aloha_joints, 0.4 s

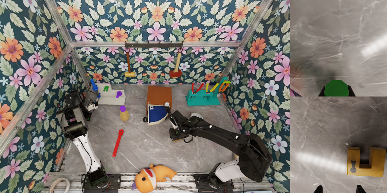R joints 42 85 56 -45 1 27, 232 -108 81, 20 16 -97, 27 -96 -10, 38. L joints 26 126 100 -63 1 61, 382 487 32, -1 0 -100, -59 -81 1, 22. Camera -119 66 889, 64 1 -77, 0 -100 -1
[0.451, 2.202, 1.739, -1.100, 0.022, 1.067, 0.23, 0.725, 1.481, 0.978, -0.792, 0.014, 0.465, 0.41]

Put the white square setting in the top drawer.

[0.404, 2.054, 1.789, -1.331, 0.081, 0.959, 0.00, 0.791, 1.357, 1.037, -0.910, -0.260, 0.616, 0.50]
